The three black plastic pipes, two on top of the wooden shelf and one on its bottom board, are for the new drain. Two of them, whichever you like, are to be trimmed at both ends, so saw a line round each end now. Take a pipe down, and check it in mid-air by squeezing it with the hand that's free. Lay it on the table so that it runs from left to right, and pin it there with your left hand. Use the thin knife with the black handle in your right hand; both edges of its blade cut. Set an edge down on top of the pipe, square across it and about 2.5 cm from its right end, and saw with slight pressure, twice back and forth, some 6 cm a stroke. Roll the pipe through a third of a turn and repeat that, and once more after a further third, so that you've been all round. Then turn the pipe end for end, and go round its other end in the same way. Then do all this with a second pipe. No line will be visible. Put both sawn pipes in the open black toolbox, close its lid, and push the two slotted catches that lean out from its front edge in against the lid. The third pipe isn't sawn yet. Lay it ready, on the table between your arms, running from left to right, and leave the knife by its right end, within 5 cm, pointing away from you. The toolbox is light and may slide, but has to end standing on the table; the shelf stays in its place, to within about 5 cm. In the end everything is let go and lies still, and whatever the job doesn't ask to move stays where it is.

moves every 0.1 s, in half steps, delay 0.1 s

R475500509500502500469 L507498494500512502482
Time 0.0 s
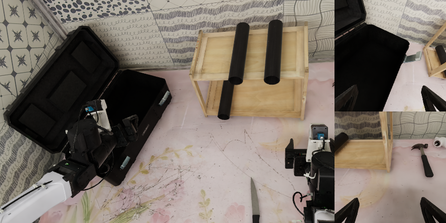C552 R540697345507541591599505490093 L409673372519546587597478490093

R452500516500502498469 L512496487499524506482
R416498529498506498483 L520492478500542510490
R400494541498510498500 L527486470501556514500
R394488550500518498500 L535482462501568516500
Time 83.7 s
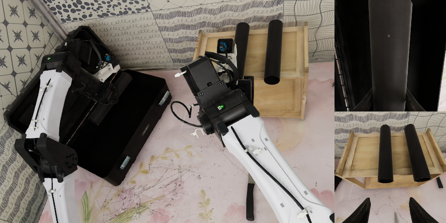C552 R498645367516562577597502478060 L393680400514597517586497449037

R502522579492494500500 L484592550515496501490
R501516545492494500500 L491590537513498502490
R500508520494494499500 L494566532516498501490
R499502504496496501500 L494544532520498500490
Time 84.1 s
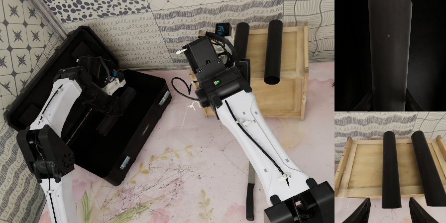C552 R499647379517564575598500478060 L390700400513598511587494451037

R501498504 L493534526518498500490
R499500504 L494520522516500501490
R499500504 L495514515513500502490
R501502506 L495504515511500502490
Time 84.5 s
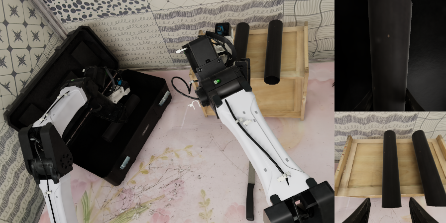C552 R498647379516564575598500479060 L390709400513598513587494452037

R501504506 L495502513507500503490
R503508504 L494500511505500503519
R500506502 L494500511505500503519
L495494507503500504518
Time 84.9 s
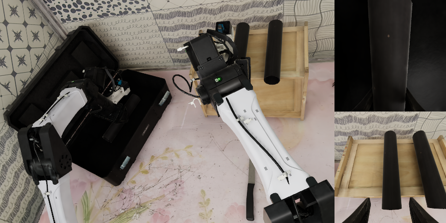C552 R499647379515565575598501480060 L390709400514598514587495451046

L495488503
L493462487495500503500
L492434473488500502500
L494388479490500502500
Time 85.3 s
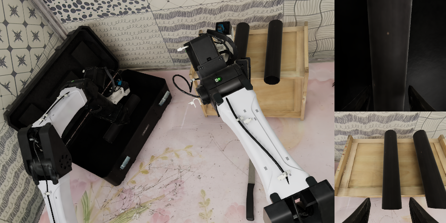C552 R499647379515565575598501480060 L390708399513598512587495452055

L495360485494500501500
L508356490505510497520
L522376487511520492520
L550418455513542483510
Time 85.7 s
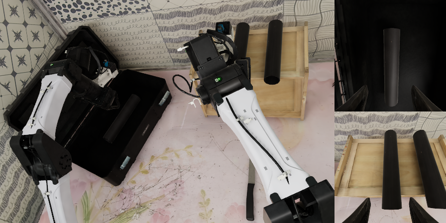C552 R499647379515565575598501480060 L390684402514597520587498450069

L577422435521560475500
L595436405524576467500
L613438402529584460500
L620456396526590458500
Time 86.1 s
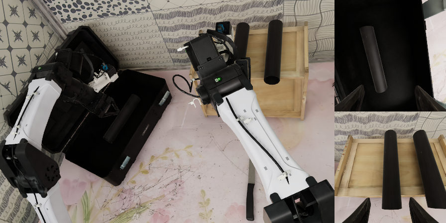C552 R499647379515565575598501480060 L397675388528595517571491430074

L619474390522590457500
L618478388522590457500
L616474387523590454500
L614466389525588454500
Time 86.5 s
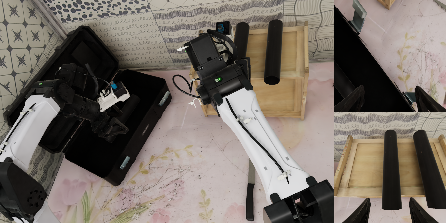C552 R499647379515565575598501480060 L412673369550587506534487407074

L610464390523586452500
L593470406516572460500
L579478419512558467500
L550484445505538476500
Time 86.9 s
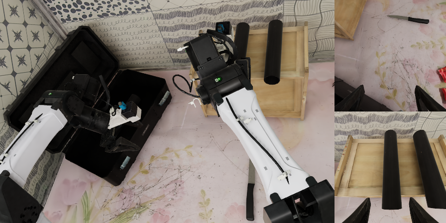C552 R499647379515565575598501480060 L427669353563577491494493400074

L530486465503522483500
L517484482502512487500
L513488485500508490500
L512488487498504490500
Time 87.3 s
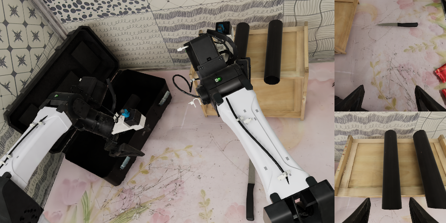C552 R499647379515565575598501480060 L431669349566574486483496402074

L510488488498504490500
L508490490496502493500
L507494493
L505498495
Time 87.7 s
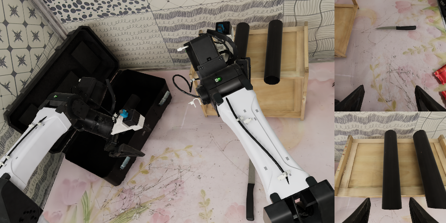C552 R499647379515565575598501480060 L432668348568572485481497402074

hold
hold
hold
hold
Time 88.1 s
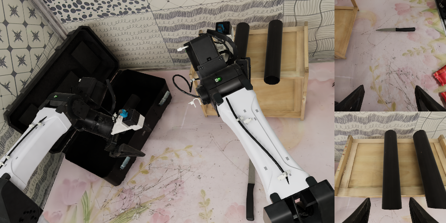C552 R499647379515565575598501480060 L432667348569571484481497402074

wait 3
R503506505
R504510511
R508518521
R512526528
R513532532
R510532529
R502528522
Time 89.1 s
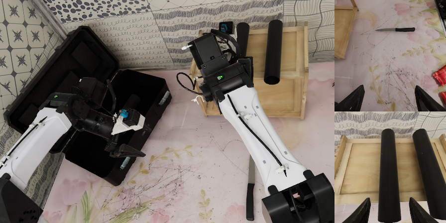C552 R501651383517565574598500478060 L433667348569571484481496402074

R499532515
R496536511
R496538509496494501500
R498534509
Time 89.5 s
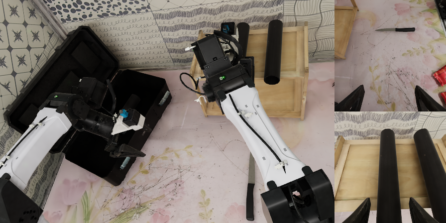C552 R501654385517564575598500478060 L433667348569571484481496402074

R498530509
R499532506
R497534507
R499532504
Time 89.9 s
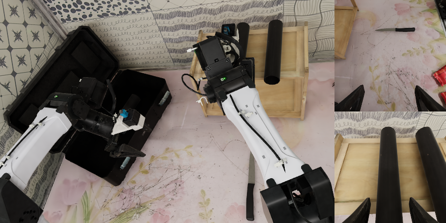C552 R502655386516564575598500479060 L433667348569571484481496402074

R499528504
R498524502
R498520500
R496522501
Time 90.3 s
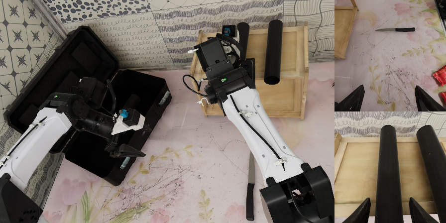C552 R502657387516564575598500479060 L433667348569571484481496402074

R498522498
R498518498
R498512500
hold
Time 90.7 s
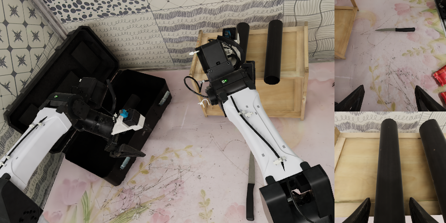C552 R501659386515565574598500480060 L433667348569571484481496402074

hold
hold
hold
hold
R502500500500502500460
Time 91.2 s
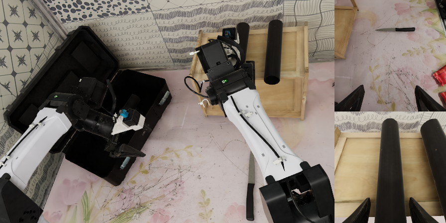C552 R501659387514565575598501481060 L432667348569571484481496402074

R502500500500502500460
R502498500500502500460
R502498498500502500464
R502498498500500500464
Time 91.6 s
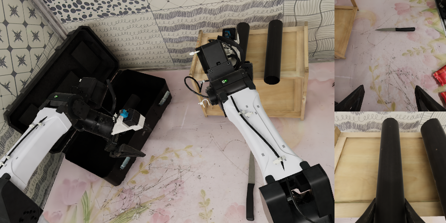C552 R501660387514565575598501481037 L432667348569571484481496402074

R502498498500500500464
R503492493496500499490
R504486489493500497490
R498454482498500498490
R493426477502498502490
R479408447509490502490
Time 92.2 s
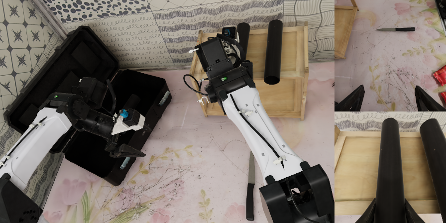C552 R501658386515567573598500481037 L432667348569571484481496402074

R469400419513484503490
R449422378511472504490
R434424358513462505490
R428438355515456505490
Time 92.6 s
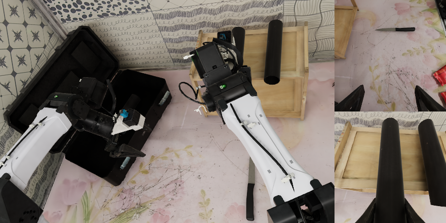C552 R498652374510568573599499488037 L432667348569571484481496402074

R425454364515452505490
R420474379513442505490
R415486391509434506490
R416502419509414504490
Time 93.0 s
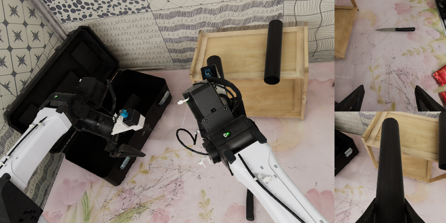C552 R487652351491568573599499512037 L432667348569571484481496402074

R418514437507398505490
R423528461509382504490
R427532474509374506490
R429536482510374510490
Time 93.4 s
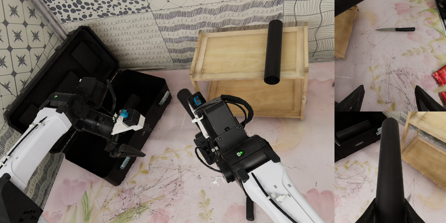C552 R479660343461571559584502554037 L432667348569571484481496402074

R425552481508374511490
R426566478508388511490 L500502502502500500500
R431564479513400514490 L503504504
R442550477513424514490 L510518510506500499500
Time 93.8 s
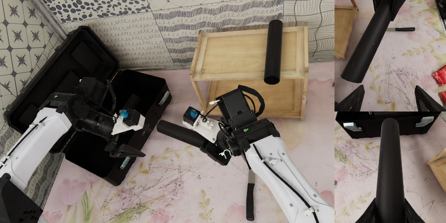C552 R472676343437573528546506588037 L432668348569571484481496402074

R454538483511442514490 L520530516511498496500
R469504486509462514490 L528552515509498496500
R476480491509476514490 L533562514509498496500
R480466494509484514490 L528556507508498498500
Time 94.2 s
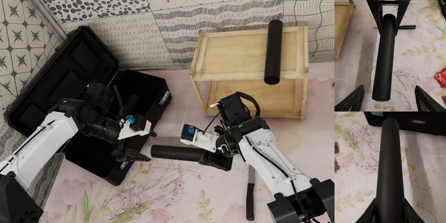C552 R467688341431572512523506597037 L435675347568571483480495402074

R483464495507488513490 L523550502502498500500
R485464497505490513490 L514530507
R485466497504492511490 L509512513
R489472496502494510490 L505504515
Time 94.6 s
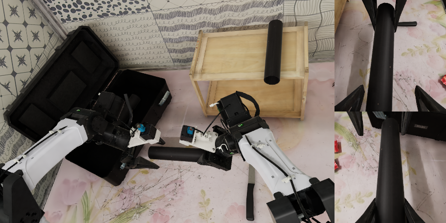C552 R466686341429570511519504598037 L438682345568571482480494402074

R494482493499496506490 L504504511
R496490493 L502504510
R499492496 L502504510
R502494498 L502506508
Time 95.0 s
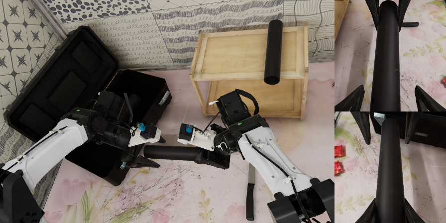C552 R464684341426567509517505598037 L438682346568571483481496402074

R502496498 L501506506
R502496500 L501506504
L500506502
L500506500
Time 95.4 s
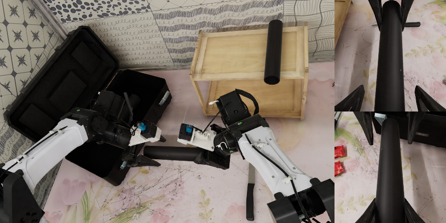C552 R464684341426567509517506598037 L438682346569571484481497402074

hold
R502496502
hold
hold
hold
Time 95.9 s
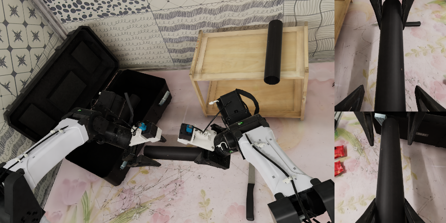C552 R465684341426567509517505598037 L438682347569571484481496402074

hold
hold
hold
L500498500500500500460
L500498500500500500460
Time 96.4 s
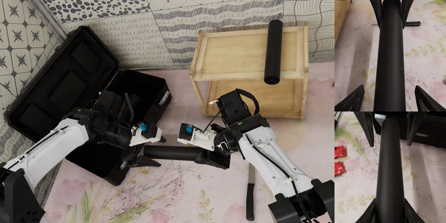C552 R465683341426567509517505598037 L438682346569571484481496402065

L500498500500500500460
L500498500502500500462
L500498500502500500463
L500500500502500500463
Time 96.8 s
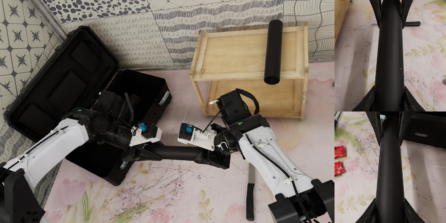C552 R465683341426567509517505598037 L438682346568571484481496402038

L500498500502500500463
hold
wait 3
L500498500500500500533
L498496500500500500533
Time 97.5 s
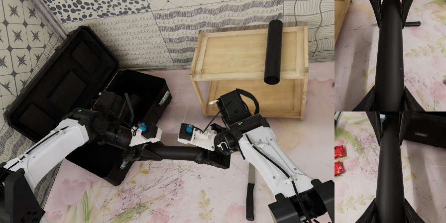C552 R465683341426567509517505598037 L438683346569571484481496402039

L492488502500500500530
L488478502
R500510498 L476462503502494498491
R500518500 L466444505504488497490
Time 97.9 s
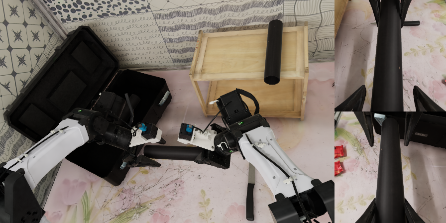C552 R465683341426567509517505598037 L438683346568571483481495402068

R500554498 L464440505509466492494
R500588498 L467448499510448488500
R499624496 L478472490509428484500
R498642502 L488486502509414482500
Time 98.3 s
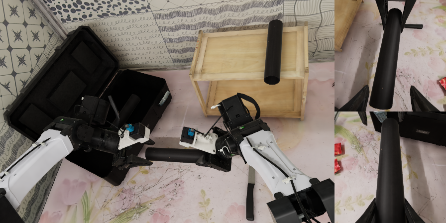C552 R465688340426567510517504598037 L432677343571570497497498400061

R497632507 L495490517512406479500
R497614507 L502484528516402478500
R498578509 L499478535518396476500
R497558507 L494474540519392474500
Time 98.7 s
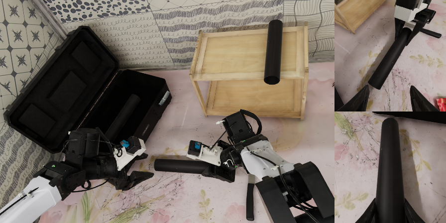C552 R465705340427567509517506598037 L429681337569567527537500407061

R498544502 L488474539521388473500
R501540496 L481472538521386473500
R502538491496500499530 L475470540521396473500
R504540489494500499530 L470466541520404476500
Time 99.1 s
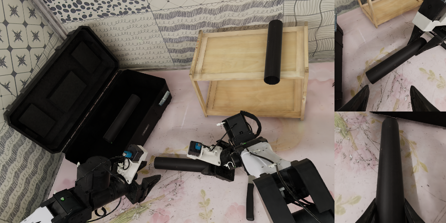C552 R464706342426566512517502599038 L430683334554562557572501431061

R505536487493500497527 L470466541518426478500
R509534484491500498500 L475468536515446483500
R525510481491500498500 L481474528512466487500
R541486479491500498500 L490478522510480490500
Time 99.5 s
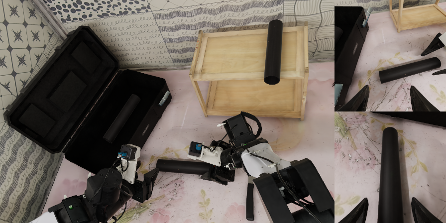C552 R465707342426566512517501598066 L426681337535556575591499458061

R563460471491504498500 L497480517509488492500
R576434464494506499500 L501482514509492494500
R570436455496522501482 L504488511507494496500
R560458445492536500482 L507496507505496497500
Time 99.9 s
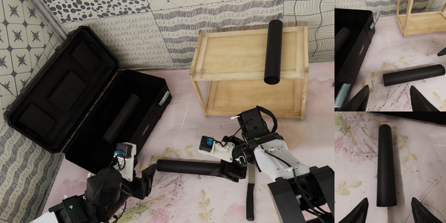C552 R475700342427567516523501597063 L426680338533553578593498462061

R542494436485556499490 L529514504505492497500
R531510453487576498500 L548530505507488496500
R528514468491590498500 L575552505511482496500
R527508482495598497500 L588560511517474492500
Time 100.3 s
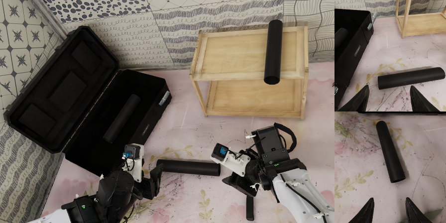C552 R482697329434569530546506589049 L432684338530552580594500465061

R533500493499606496500 L583544516520470488500
R540498496500610498500 L576520521521470482500
R547502492500614498500 L552480526520476476500
R555506489499616496500 L531466520516484478500
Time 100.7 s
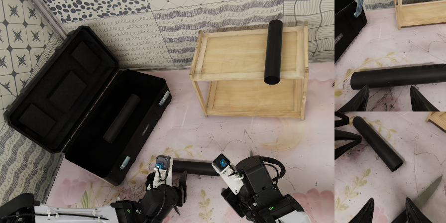C552 R484698322454572552578505562049 L444698338521549585596505473061

R560508484501616496500 L509472514509490486500
R567510476501616494500 L506482509507494494500
R571510475501606494500 L505488505
R567504480503596493500 L505490505
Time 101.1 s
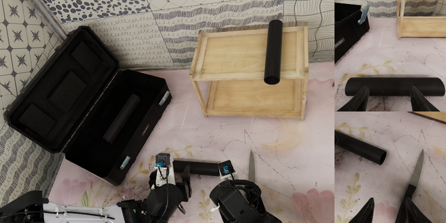C552 R487700316486575565599504516049 L445694339519542589598498479061

R554498495505570493500 L507494503
R543496501507546493500 L504498501
R535496503507528493500
R525496503507518493500
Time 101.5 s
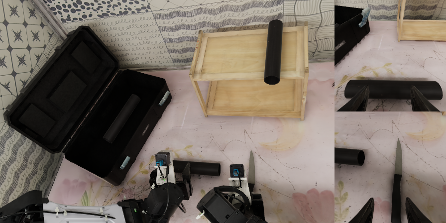C552 R492700315503575566600503491049 L446693340519541589598498480061

R517494505507512493500
R515494505507510493500
R511496506505506493500
R507496505503504495500
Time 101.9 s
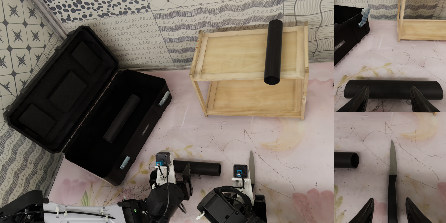C552 R493700315507574567599502487049 L446693340519541589598498480061

R503496504
hold
hold
hold
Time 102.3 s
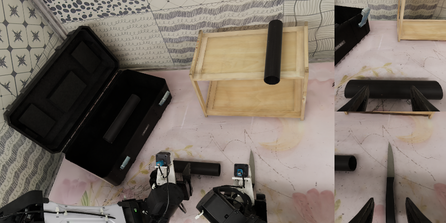C552 R494699315509573568599501486049 L446693340519541589598498480061

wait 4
R491504514511498502500 L502506520
R484506530520498506500 L506512540
R487522537528500507500 L509526555500502498500
R497538537529500502500 L513532565499504494500
